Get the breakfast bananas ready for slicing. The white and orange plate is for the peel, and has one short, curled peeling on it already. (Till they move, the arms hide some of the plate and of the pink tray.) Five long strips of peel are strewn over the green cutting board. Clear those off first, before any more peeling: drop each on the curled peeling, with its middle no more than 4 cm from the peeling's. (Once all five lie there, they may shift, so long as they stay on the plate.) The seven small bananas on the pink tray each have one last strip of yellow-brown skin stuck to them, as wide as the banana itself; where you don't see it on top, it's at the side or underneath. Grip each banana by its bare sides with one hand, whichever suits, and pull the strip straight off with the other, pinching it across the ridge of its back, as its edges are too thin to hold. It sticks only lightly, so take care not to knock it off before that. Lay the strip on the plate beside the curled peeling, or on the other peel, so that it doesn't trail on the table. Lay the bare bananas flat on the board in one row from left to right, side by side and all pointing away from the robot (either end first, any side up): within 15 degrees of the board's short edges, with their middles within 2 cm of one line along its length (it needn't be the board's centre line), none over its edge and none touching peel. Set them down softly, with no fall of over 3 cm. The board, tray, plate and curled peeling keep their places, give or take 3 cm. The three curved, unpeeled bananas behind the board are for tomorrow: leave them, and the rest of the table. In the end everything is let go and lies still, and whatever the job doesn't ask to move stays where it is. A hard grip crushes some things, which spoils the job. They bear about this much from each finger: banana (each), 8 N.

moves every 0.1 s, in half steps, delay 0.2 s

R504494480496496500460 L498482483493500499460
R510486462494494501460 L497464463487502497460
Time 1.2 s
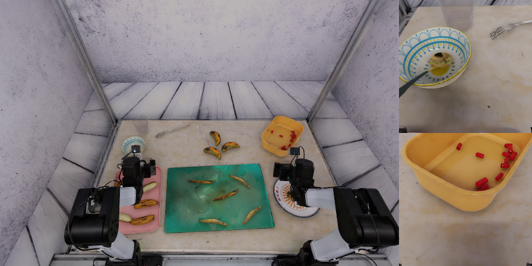C548 R596707380510550586599495491087 L431703384487545588599507510087

R517472422487486502473 L497422430478504495478
R524466392480482501493 L494392407471506495500
R524468363471474501500 L491384382456506493500
R515482345462466503500 L492402361440508492500
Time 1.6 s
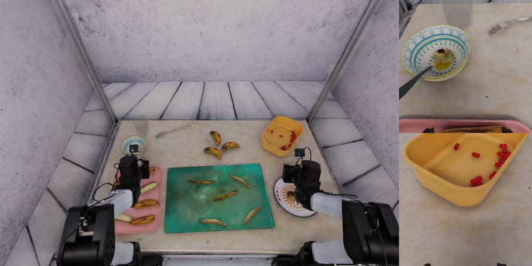C548 R601699372509550586600495492041 L431691376489549587599506509045

R506498332452462506500 L498428343426512490500
R496498330448456508500 L502442329420512488500
R485488340454454511500 L508446327422514487500
R474486348458452514500 L511440329427514487500
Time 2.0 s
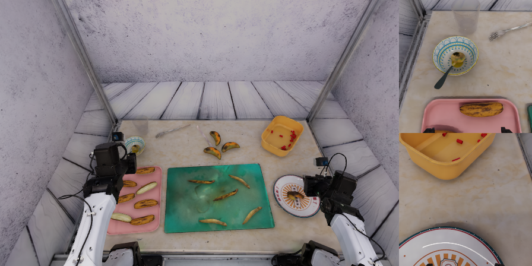C548 R611691349506560579600492499041 L427665361491563577600505507045

R457492376468454516500 L515458354437514489500
R448492405477456516500 L516478380445514489500
R443498443487462515500 L520510414459512489500
R450496471495470513500 L518518442471508492500
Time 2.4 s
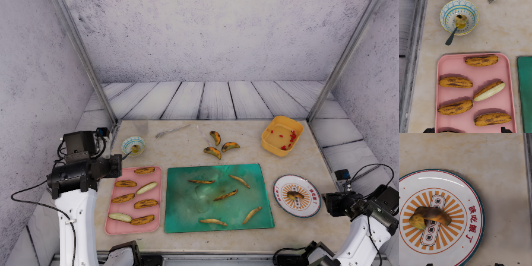C548 R616687329498574568599494510041 L426651342495580560600503503045

R459492489500480509500 L516514465484508495500
R471488496502488508500 L510506479491506495500
R479486499504492507500 L508500489496504497500
R485486501504494507500 L505498493
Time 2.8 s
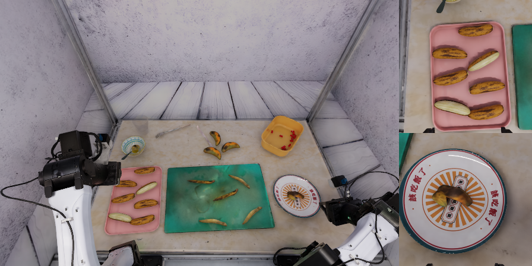C548 R612689325489576564598497520041 L428653336499587550600501501045

R487490502503496505500 L503496496
R492494502 L501496497
R496498500
hold
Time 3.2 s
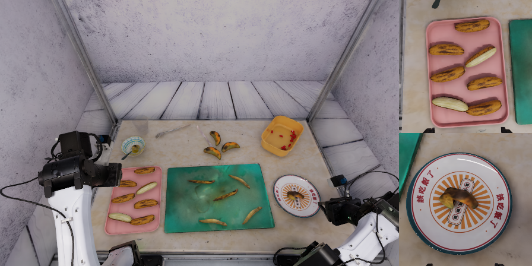C548 R610687326486575565597499523041 L428653335501587549600500499045

hold
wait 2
R487506502500486496500
R473512504498470492500
R445522507495442485500
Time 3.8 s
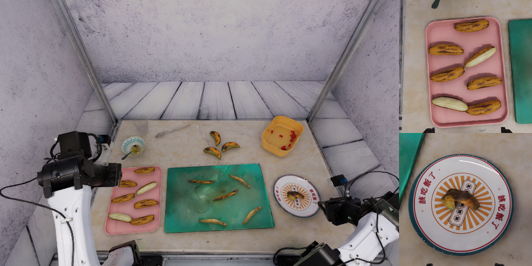C548 R610687326485575565597499523041 L428653335501587549600500499045

R426532508492420479500
R413542505490404471500
R411548502488398466500
R412552499488394463500
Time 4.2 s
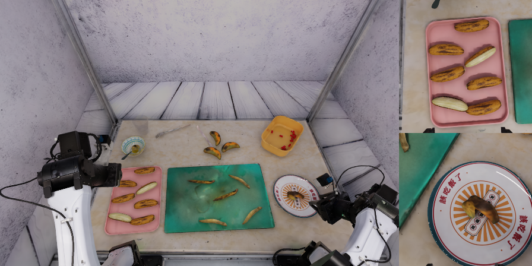C548 R598689329468577555581493558041 L428653335501587549600500499045

R418554501489394461500
R425552506493396459500
R429548511497396459500
R432544516500396460500
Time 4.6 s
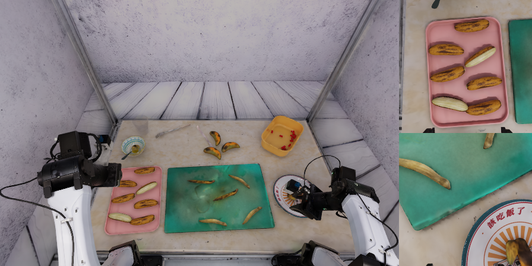C548 R580697328454585523531491595041 L428653335501587549600500499045

R433542518502394459500
R436542519501398462500
R441542516502402463500
R459536511503422470500
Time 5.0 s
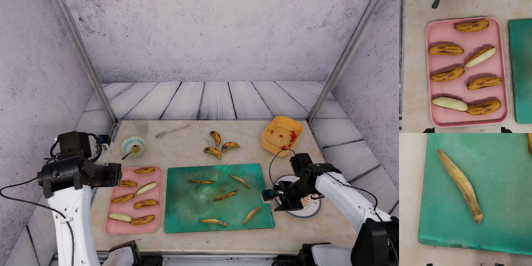C548 R564703331463593495471494596041 L428653335501587549600500499045

R474528506501438475500
R496518502502464481500
R510510497502480486500
R518508491499490489500
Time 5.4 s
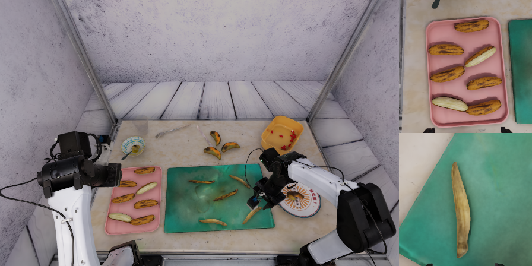C548 R556707333475596485439497579041 L428653335501587549600500499045

R517506489499494489500
R515506490497496490500
R515506490497496490500
R513506489496498493500
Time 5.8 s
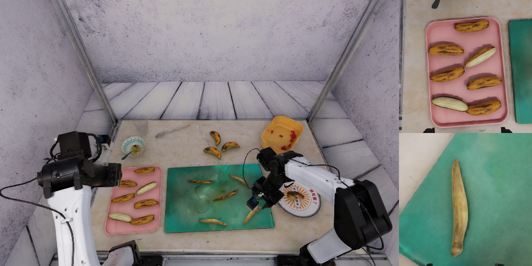C548 R556708334477596485437497577041 L428653335501587549600500499045

R509504491497498495500
R505504493
R502504495
R500504496
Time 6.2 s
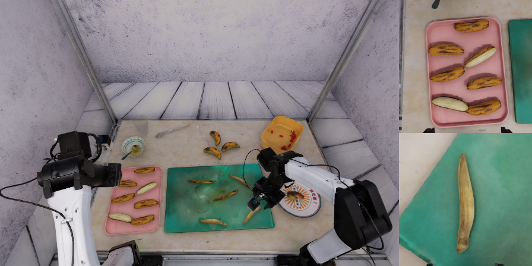C548 R558708333480597485436499577041 L428653335501587549600500499045

R500502496
R500502496
R500502496
R500502496
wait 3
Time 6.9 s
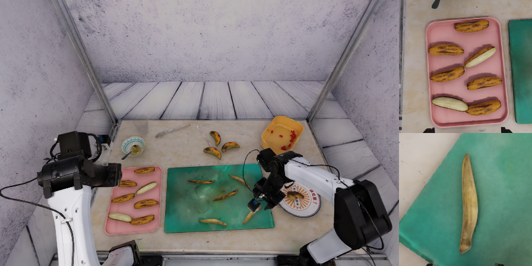C548 R558708332481597484436500576041 L428653335501587549600500499045

hold
R486516494505500493500
R474534488511498486500
R466548486517498480500
R465552497526502480500
R473546513524508486500
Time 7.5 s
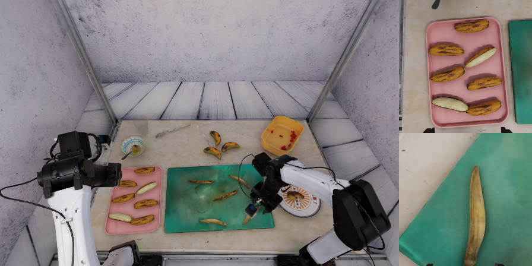C548 R554713327488598483432504573041 L428653335501587549600500499045

R481542525522510491500
R488536530516512496500
R494536528513510498500
R495530521509506500500
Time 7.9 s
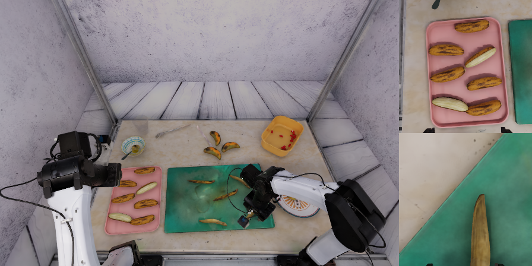C548 R552720326495599490432503573041 L428653335501587549600500499045

R494526519510504502500
R494522519508504503500
R493524517508502503500
R495524516507502501500
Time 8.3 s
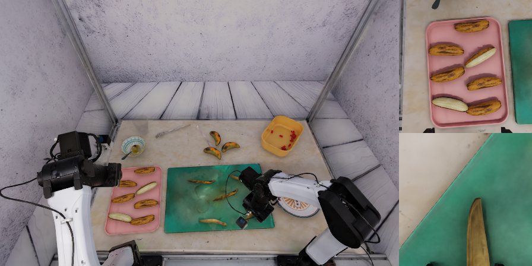C548 R552723326495600491433503574041 L428653335501587549600500499045

R495522513505502502500
R495522513505502502500
R495522513505502502500
R495522513505502502500
R495522513505502502500
R495522513505502502500
R495522513505502502500
R495510513505502502500
R495496513505502502500
R495496513505502502472
R493496517507502501472
R495496516505502502485
R495496516505502502500
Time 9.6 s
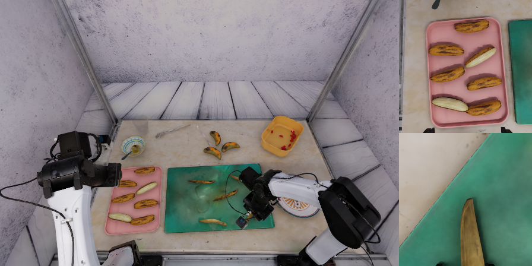C548 R552723327495600492433503574016 L428653335501587549600500499045

R495496516505504502500
R495496516505504502500
R495496516505502502507
R494496514505502502500
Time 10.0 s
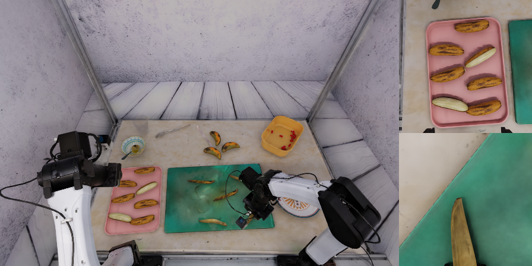C548 R552723327495600492433503575016 L428653335501587549600500499045

R495496513
R495498509
R498498505
hold
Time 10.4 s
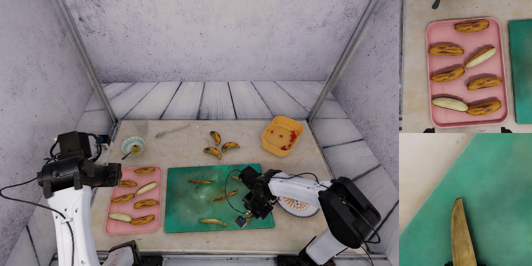C548 R551723328494600494434500575016 L428653335501587549600500499045

hold
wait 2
R501476497
R501452497
R521420505500522500500
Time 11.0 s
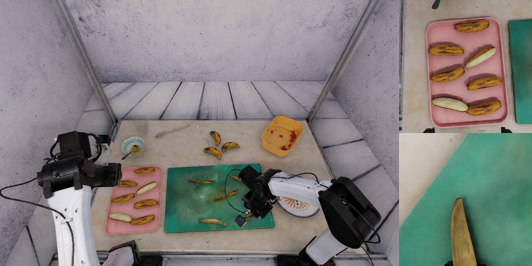C548 R551722329494600495434500575016 L428653335501587549600500499045

R542398508500546500500
R573424513497578499500
R591460513495600498500
R601494510489612496500
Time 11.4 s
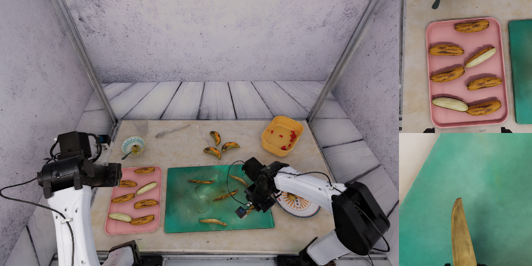C548 R554709334491600500449496586015 L428653335501587549600500499045

R599506511490616498500
R597506515493618499500
R592504519497618499500
R589504523500618500500
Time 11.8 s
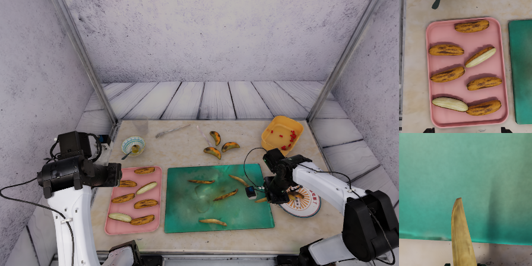C548 R571708338492600501506500600015 L428653335501587549600500499045

R588504525500620500500
R590506529500622500500
R589506532500622500500
R582522535502612499500
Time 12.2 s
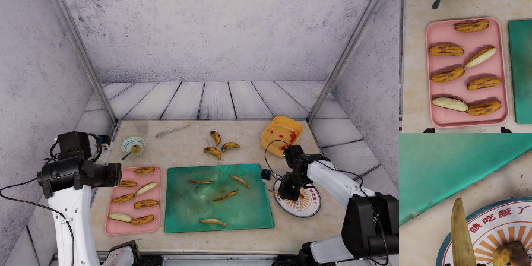C548 R586708343494600504563500577015 L428653335501587549600500499045

R575536539504604500500
R548552530506572499500
R526562521506542499500
R507548510505520497500
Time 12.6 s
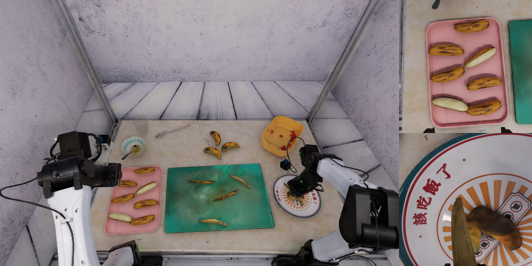C548 R599713347497600505594501534015 L428653335501587549600500499045

R504528507504510498500
R503510510505506497500
R503506505
R501506502
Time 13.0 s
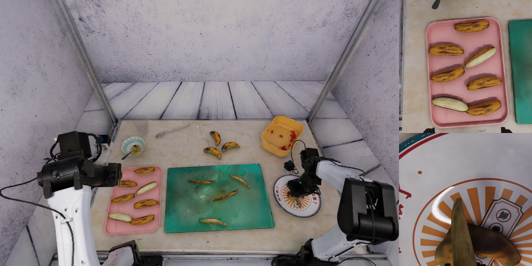C548 R599718348498600507596500526015 L428653335501587549600500499045

R500506500
R500506496
R499506494
R497504495
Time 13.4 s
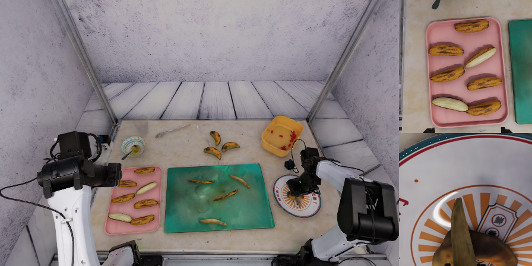C548 R600719349498600508597500525015 L428653335501587549600500499045

hold
hold
hold
hold
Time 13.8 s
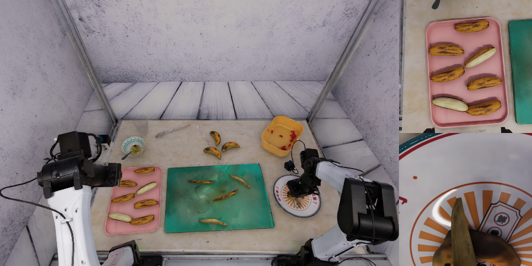C548 R600719348498600508597500525015 L428653335501587549600500499045

hold
R500500500501498502514
R500500500501498502513
R500500500500500500508
hold
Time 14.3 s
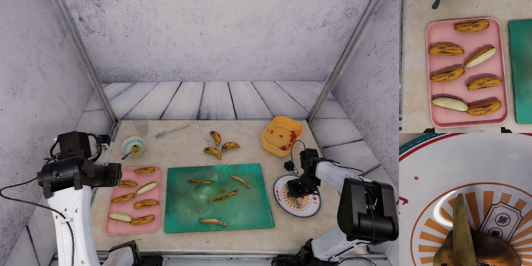C548 R599719348498600507597500526028 L428653335501587549600500499045

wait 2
R501478502
R502458499
R474432511504488503500
R447412524509476505500
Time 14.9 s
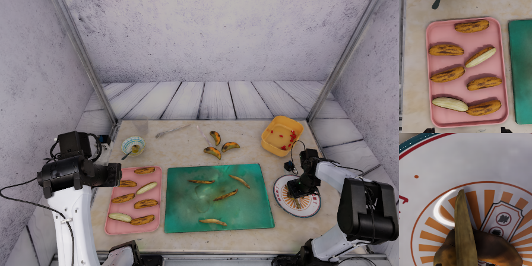C548 R599719347498600506597501526028 L428653335501587549600500499045

R401428538512458507500
R370456540512446510500
R351478542511438513500
R348486549512438514500
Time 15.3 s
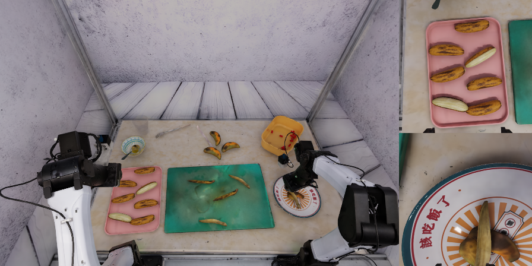C548 R587708353496599512590499543028 L428653335501587549600500499045

R359488554513442513512
R367488557513446513512
R395486550513456513506
R417488544511466513500
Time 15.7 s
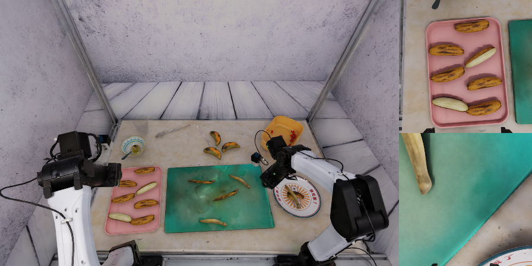C548 R564708358488598512572500570040 L428653335501587549600500499045

R451490527507478510500
R471492519505488506500
R482492513503492505500
R484492512503494505500
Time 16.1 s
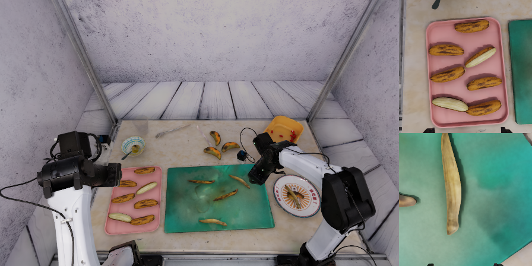C548 R556707362483598514562500579040 L428653335501587549600500499045

R486492512503496505500
R486492512503496505500
R487494509
R490496507
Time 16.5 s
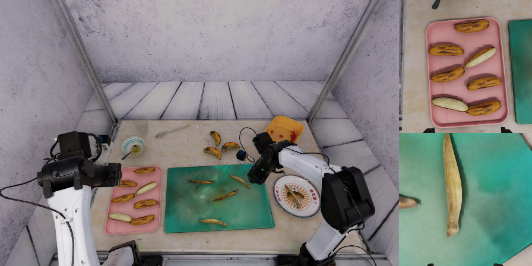C548 R555707362482597514561500579040 L428653335501587549600500499045

R495500503
hold
hold
hold
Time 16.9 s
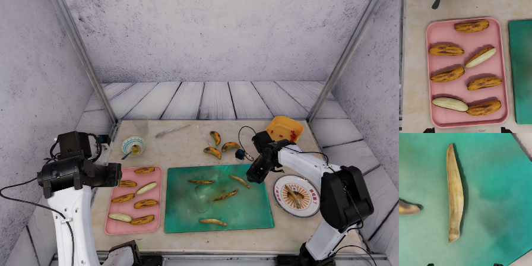C548 R554706363480597514560500580040 L428653335501587549600500499045

hold
R487512506
R472524512500496500500
R456536520
R448538526502496499500
R454538525
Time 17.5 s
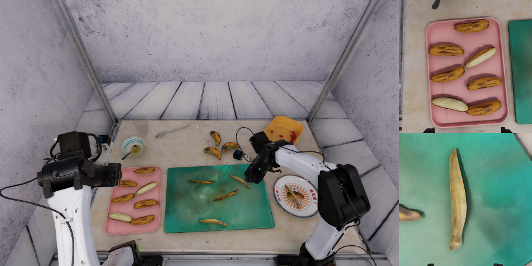C548 R550710364480597513557501582040 L428653335501587549600500499045

R465536524503500501500
R484536517
R494534514
R498530510504504500500
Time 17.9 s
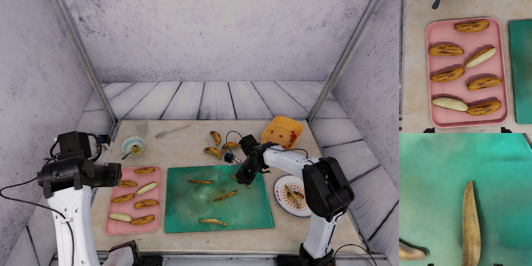C548 R543717366480597512554501584040 L428653335501587549600500499045

R500534504
R504530496
R506526490496504497500
R506516490496504497500
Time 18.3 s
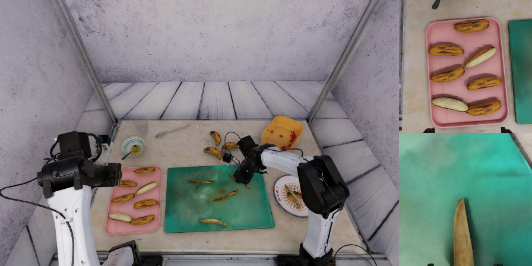C548 R542720369478597515555500584040 L428653335501587549600500499045

R506514490496504497500
R508514489496504497500
R508514489496504497500
R508512489496504497473
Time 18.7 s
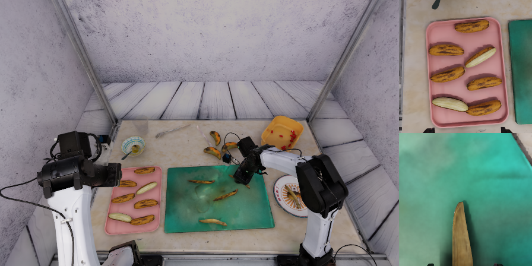C548 R542721369478596515555499584040 L428653335501587549600500499045

R505508493496504497473
R505504497499502498486
R504502498
R504502498
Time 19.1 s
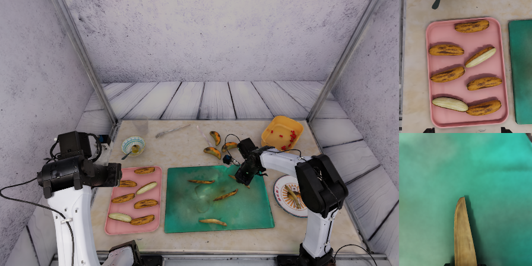C548 R543722368479597514556501583016 L428653335501587549600500499045

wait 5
R501476497
R501450497
R533416490500510500500
R563386482503522501500
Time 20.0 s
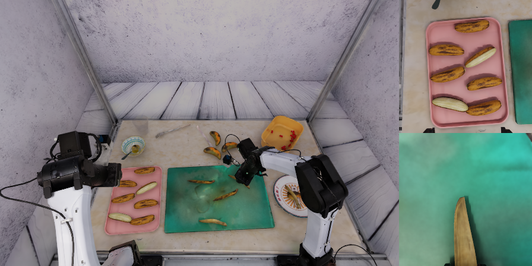C548 R543722367479597513556501583016 L428653335501587549600500499045

R609396473505540502500
R649430464505554502500
R673476448500560500500
R673496443498560501500
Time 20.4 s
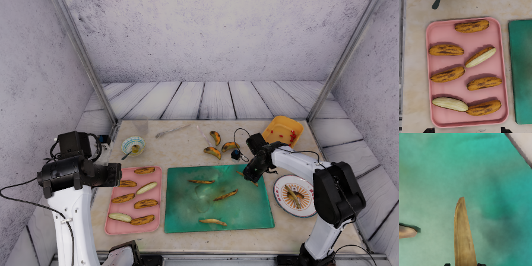C548 R557709364482597518569499573016 L428653335501587549600500499045

R667490450503560501500
R663482459508558503500
R644498466510550502500
R624520470507542501500
